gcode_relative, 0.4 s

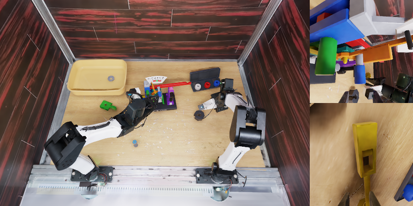R 395 -345 34, 39 0 -92, 88 30 37, 24. L 336 -3 180, 79 -52 -33, 6 -46 89, 29. Camera -137 -15 981, 49 2 -87, 2 -100 -1

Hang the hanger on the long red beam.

T1 G91 G1 X-0.5 Y-0.4 Z-0.7 A0.3 B0.0 C0.1 S24.0
T2 G91 G1 X0.0 Y0.0 Z0.0 A0.0 B0.0 C0.0 S29.9
